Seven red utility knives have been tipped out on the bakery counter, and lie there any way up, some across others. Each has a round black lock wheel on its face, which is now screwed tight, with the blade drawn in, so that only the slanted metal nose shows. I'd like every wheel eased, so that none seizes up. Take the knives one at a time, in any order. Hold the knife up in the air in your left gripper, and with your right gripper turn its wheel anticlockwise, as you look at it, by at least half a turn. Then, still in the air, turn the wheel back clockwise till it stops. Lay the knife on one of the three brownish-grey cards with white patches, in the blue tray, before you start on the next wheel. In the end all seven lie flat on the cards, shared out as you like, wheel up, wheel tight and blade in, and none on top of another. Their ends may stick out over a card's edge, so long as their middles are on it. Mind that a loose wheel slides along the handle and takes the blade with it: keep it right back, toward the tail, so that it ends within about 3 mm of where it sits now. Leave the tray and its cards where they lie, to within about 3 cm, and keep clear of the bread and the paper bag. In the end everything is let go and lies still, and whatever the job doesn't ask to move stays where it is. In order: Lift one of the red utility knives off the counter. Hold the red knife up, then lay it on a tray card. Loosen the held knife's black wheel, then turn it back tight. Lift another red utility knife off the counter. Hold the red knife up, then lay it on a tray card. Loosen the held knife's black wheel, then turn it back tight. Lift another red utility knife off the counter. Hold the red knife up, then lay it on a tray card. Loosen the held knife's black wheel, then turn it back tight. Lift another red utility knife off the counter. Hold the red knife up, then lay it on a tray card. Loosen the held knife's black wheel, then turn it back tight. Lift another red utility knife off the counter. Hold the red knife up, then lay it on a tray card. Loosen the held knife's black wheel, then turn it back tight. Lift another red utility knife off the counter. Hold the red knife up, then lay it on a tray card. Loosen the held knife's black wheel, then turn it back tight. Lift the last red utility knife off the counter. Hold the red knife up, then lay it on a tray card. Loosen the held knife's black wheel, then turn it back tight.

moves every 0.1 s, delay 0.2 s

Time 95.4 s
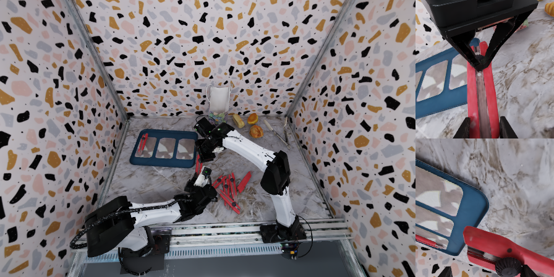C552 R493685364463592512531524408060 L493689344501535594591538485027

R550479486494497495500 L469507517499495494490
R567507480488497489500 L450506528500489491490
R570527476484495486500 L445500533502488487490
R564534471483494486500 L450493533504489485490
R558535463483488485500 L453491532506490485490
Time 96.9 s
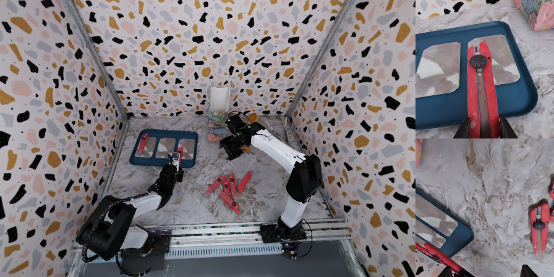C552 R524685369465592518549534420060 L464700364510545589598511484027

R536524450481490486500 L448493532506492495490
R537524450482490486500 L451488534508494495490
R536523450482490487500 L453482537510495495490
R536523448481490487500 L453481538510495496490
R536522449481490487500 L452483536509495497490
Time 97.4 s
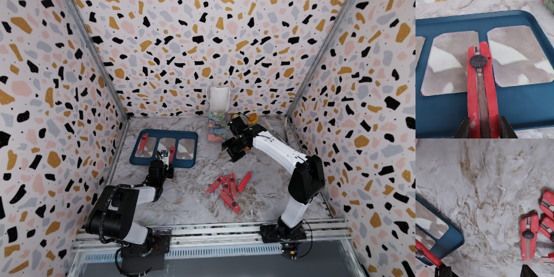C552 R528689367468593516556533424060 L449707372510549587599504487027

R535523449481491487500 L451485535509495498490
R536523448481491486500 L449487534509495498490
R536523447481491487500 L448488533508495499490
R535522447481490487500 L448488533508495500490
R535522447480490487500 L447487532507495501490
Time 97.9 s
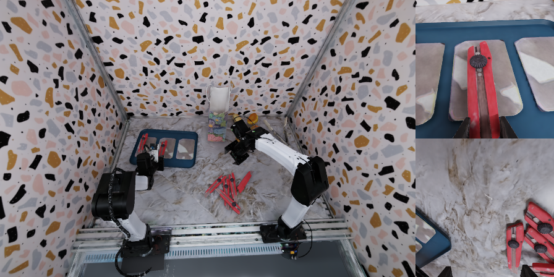C552 R533693366471594515561531427060 L435709383512548587599498487027

R535522448480490487500 L446490531506495501490
R535522447480491487500 L445494528505495501490
R538523445480490487500 L457503518503495501490
R539523444480489487500 L469511508502495501490
R540524443479488487500 L478512502502495501490
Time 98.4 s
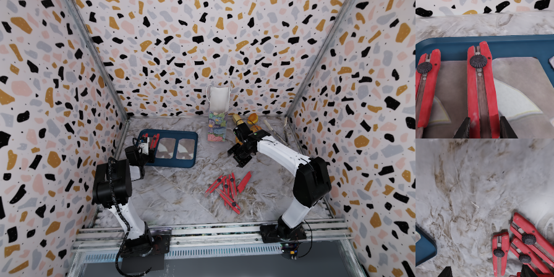C552 R538696364474595514567528431060 L421709394514544589599497486027

R539525443479488486500 L479508503504494502490
R533520445479490488500 L478497504506493503490
R532519445479491488500 L477495504506492503490
R532517445479491489500 L477496502505492502490
R533518444478491489500 L477498502504492502490
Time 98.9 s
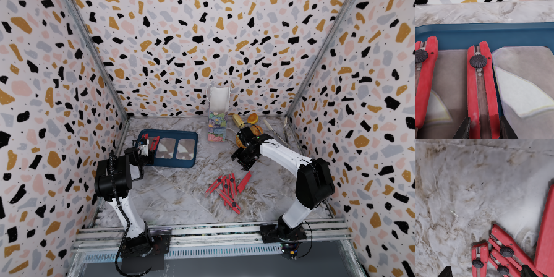C552 R544701362478597512573525436060 L421716394516546588599496484027

R530516445478492489500 L477497501504492502490
R527515445478493489500 L478497500503492502490
R527515444478493490500 L477498500503492502490
R528516443478493490500 L477498500502492502490
R529515443478493490500 L477499500502492502490
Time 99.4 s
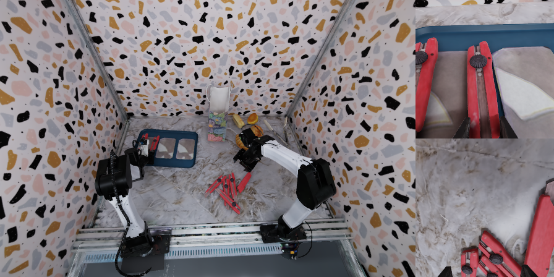C552 R547704361480597512576523440060 L421716395516544588599496484027

R529514444478493490500 L478500499502492502490
R526513445478494490500 L478500499502492502490
R524512446478495490500 L478499499502492501490
R522510446478495491500 L477499499502492501490
R522510446477496491500 L477499499502492501490
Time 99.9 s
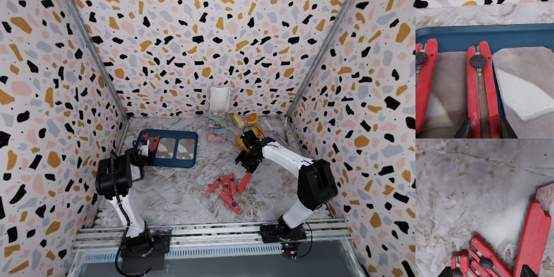C552 R549705360481598511578522442060 L421716395516544589599497483027

R522510445477496491500 L479499499501492501490
R521510445477496491500 L483499499501493501490
R521509447478497492500 L490499499501495501490
R519506452479498492500 L496498500
R516503458481499493500 L498498500
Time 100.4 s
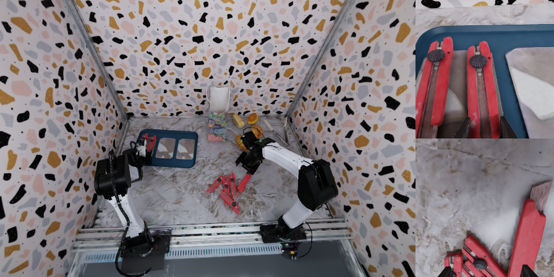C552 R551707357483598508580518443060 L416717395511543590599498489027

R514502464483499494500 L499498501
R512502469485500495500
R511501473488500495500
R509501478490500496500
R508501482492500496500
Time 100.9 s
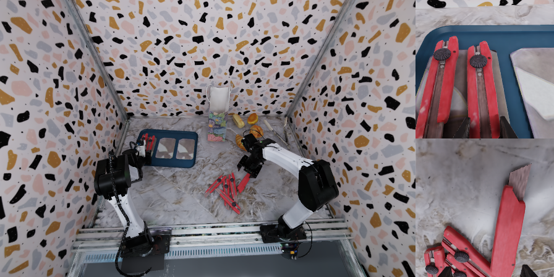C552 R553707351486599500582511443060 L416716395509543590600498491027

R506500486493500497500
R505500490495500498500
R503500494497500499500
R501500498
hold
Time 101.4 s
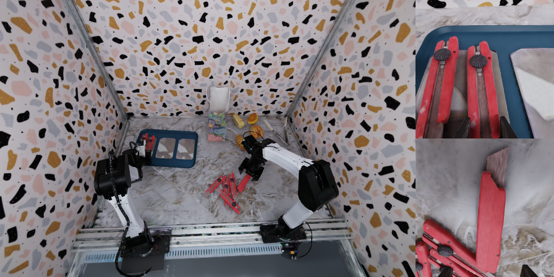C552 R555707347489599493582505443060 L416716395509543590600498491027

hold
hold
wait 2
R497511501500501496486 L501499500500500500514
R495522501500502491486 L501499500500500500508
R494531500500502492492 L501499500500500500506
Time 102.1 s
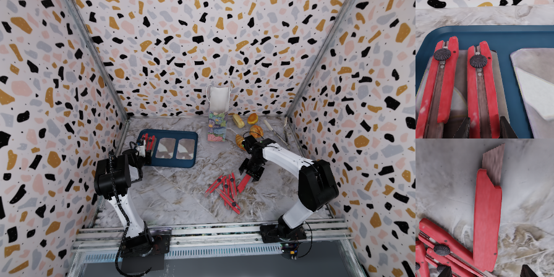C552 R555707347489599492582504443054 L416716395509543590600498491028

R496536499500501494500
R500532500501502496500 L501494499
R500527503502502497500 L501486499
R499518504502501498500 L501481499
R499513502502501498500 L501478499
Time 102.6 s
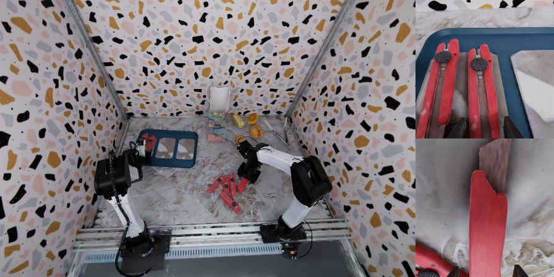C552 R554717346494599491582499442047 L416715395509542590600499491035

R500509501 L501481499
R500507500 L501487499
R501506499 L501489499497500499500
R501506499500501497500 L501489501
R501506498 L500486502
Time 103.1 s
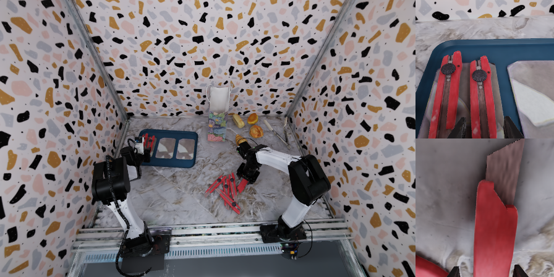C552 R553719347494600493581501442047 L416709394509542591600499491035

R501505498 L500485502
R501503499 L500486502
L500489502
L500492502
L500493502
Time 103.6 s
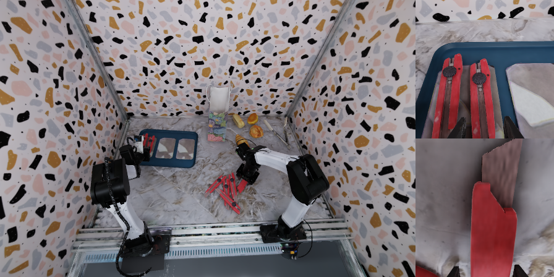C552 R554720346496600493581499441047 L416706394509542590600499491035

L500493502
L500493502
L500495501
hold
hold
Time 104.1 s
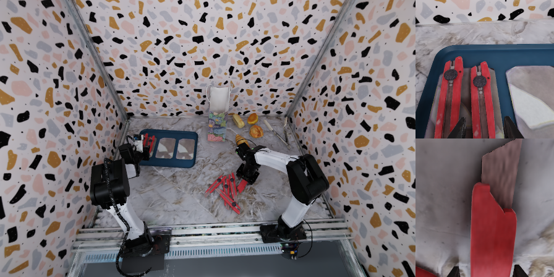C552 R554720346496600492581499441047 L416705395509542590600498491035

hold
hold
hold
R500500500500499500460 L505497494500500499528
R500500500500499500460 L511495488500500497528
